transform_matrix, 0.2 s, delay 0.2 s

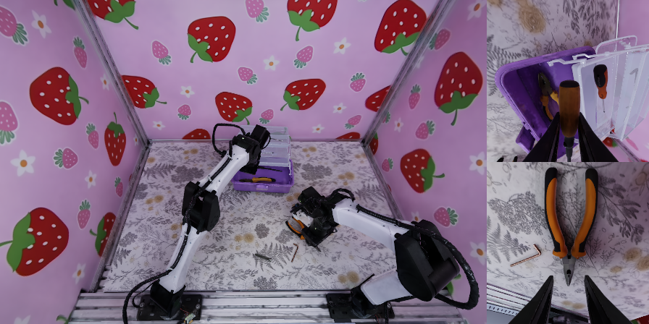R 205 -187 45, -1 -1 -100, 59 -81 0, 45. L 493 36 120, 43 -3 -90, 87 -26 42, 24. Camera -117 65 880, 64 0 -77, -1 -100 -1
right matrix: 0.808 0.589 -0.011 0.205 0.589 -0.808 -0.006 -0.187 -0.012 -0.002 -1.000 0.045; gripper: 0.045
left matrix: 0.251 0.870 0.425 0.493 0.965 -0.261 -0.034 0.036 0.082 0.419 -0.904 0.120; gripper: 0.024

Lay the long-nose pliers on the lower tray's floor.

right matrix: 0.815 0.579 -0.003 0.210 0.579 -0.815 -0.002 -0.185 -0.004 0.000 -1.000 0.018; gripper: 0.046
left matrix: 0.260 0.907 0.332 0.493 0.960 -0.281 0.015 0.038 0.107 0.315 -0.943 0.059; gripper: 0.000
